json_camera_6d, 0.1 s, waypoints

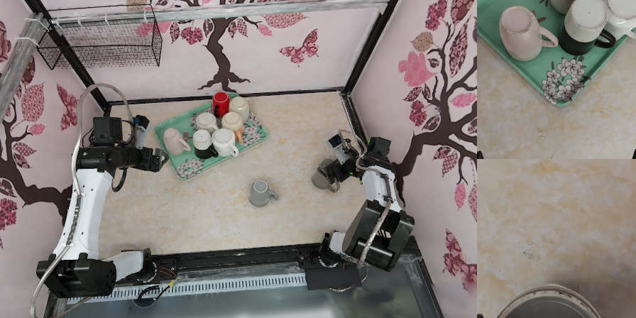R 331 15 944, -36 -13 92, 83 -50 25, 93. L -274 -12 823, 26 -5 96, 95 19 -24, 92. Camera 956, -2 -49 -87
{"right": {"position": [0.331, 0.015, 0.944], "rotation": [-0.435, -0.854, -0.286, 0.825, -0.505, 0.253], "gripper": 0.093}, "left": {"position": [-0.274, -0.012, 0.823], "rotation": [0.175, -0.979, -0.100, 0.950, 0.195, -0.244], "gripper": 0.092}}

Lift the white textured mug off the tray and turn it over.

{"right": {"position": [0.304, 0.005, 0.923], "rotation": [-0.433, -0.865, -0.253, 0.825, -0.493, 0.275], "gripper": 0.093}, "left": {"position": [-0.274, -0.012, 0.823], "rotation": [0.170, -0.980, -0.100, 0.952, 0.189, -0.240], "gripper": 0.093}}
